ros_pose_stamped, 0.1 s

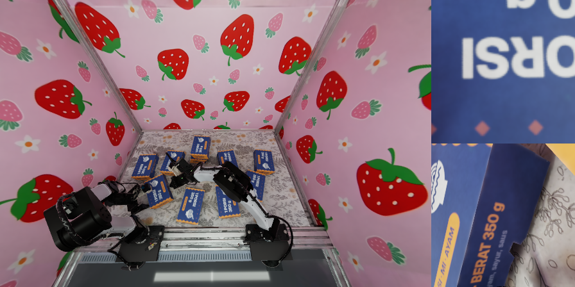R 239 211 33, -12 76 -64, 57 -48 -67, 0. L 164 345 23, 24 -45 -86, -88 -48 0, 89. Camera -73 -51 800, 64 -1 -77, -1 -100 0
right_pose: {position: {x: 0.2395, y: 0.2105, z: 0.0328}, orientation: {x: -0.857, y: -0.297, z: -0.071, w: 0.416}}
right_gripper: {position: 0.0000}
left_pose: {position: {x: 0.1640, y: 0.3449, z: 0.0229}, orientation: {x: 0.829, y: -0.493, z: 0.224, w: 0.136}}
left_gripper: {position: 0.0893}

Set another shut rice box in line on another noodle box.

right_pose: {position: {x: 0.2383, y: 0.2122, z: 0.0338}, orientation: {x: -0.856, y: -0.297, z: -0.073, w: 0.417}}
left_pose: {position: {x: 0.1685, y: 0.3436, z: 0.0206}, orientation: {x: 0.831, y: -0.486, z: 0.232, w: 0.138}}
left_gripper: {position: 0.0898}
